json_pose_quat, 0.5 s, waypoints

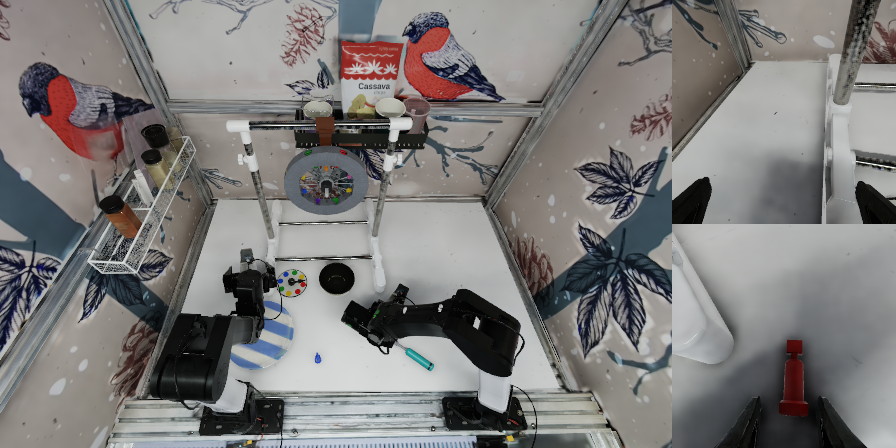R 278 -101 14, 64 -38 -67, -54 -84 -4, 38. L 379 337 98, 89 28 -36, 25 -96 -12, 99. Camera -93 87 894, 63 -2 -77, -1 -100 1
{"right": {"position": [0.278, -0.101, 0.014], "rotation": [0.096, 0.876, -0.265, 0.392], "gripper": 0.038}, "left": {"position": [0.379, 0.337, 0.098], "rotation": [0.120, -0.820, -0.074, -0.554], "gripper": 0.099}}

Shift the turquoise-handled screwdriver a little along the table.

{"right": {"position": [0.274, -0.106, 0.035], "rotation": [0.106, 0.880, -0.256, 0.386], "gripper": 0.040}}
